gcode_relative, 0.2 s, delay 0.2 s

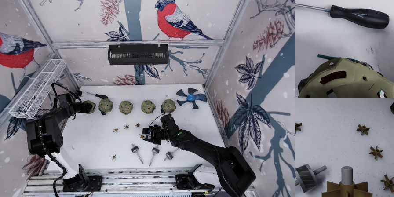R 219 -40 132, 20 82 -53, 97 -8 25, 44. L 468 389 101, 70 -15 -70, -16 -99 6, 81. Camera -121 -56 880, 64 0 -77, -2 -100 -1

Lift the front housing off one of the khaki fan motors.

T1 G91 G1 X0.0 Y0.0 Z0.0 A0.0 B0.0 C0.0 S0.0
T2 G91 G1 X-10.2 Y-3.7 Z14.0 A0.2 B0.4 C-0.2 S69.1
